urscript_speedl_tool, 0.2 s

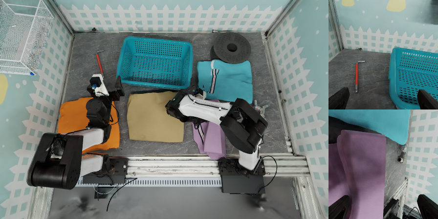R 229 747 218, 79 59 18, 60 -80 2, 93. L -237 683 356, 0 10 99, 100 -9 1, 93. Camera 837, 1 95 31, 100 -1 0

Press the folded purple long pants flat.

speedl(in_tool([0.007, -0.038, -0.024, 0.10, 0.00, 0.00]), a=5) # right
rq_move(0) # right
speedl(in_tool([0.000, 0.000, 0.000, 0.00, 0.00, 0.00]), a=5) # left
rq_move(0) # left
